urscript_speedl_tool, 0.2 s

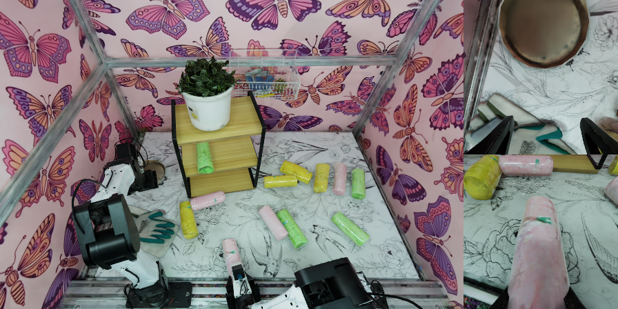R 8 844 185, -23 47 85, 96 -2 27, 41. L -347 759 479, -10 94 34, 96 0 30, 69. Camera 867, -1 77 64, 100 1 0

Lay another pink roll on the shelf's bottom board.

speedl(in_tool([0.131, 0.022, 0.012, 0.06, 0.04, -0.06]), a=5) # right
rq_move(255) # right
speedl(in_tool([0.002, 0.002, 0.007, 0.00, 0.00, 0.00]), a=5) # left
rq_move(53) # left
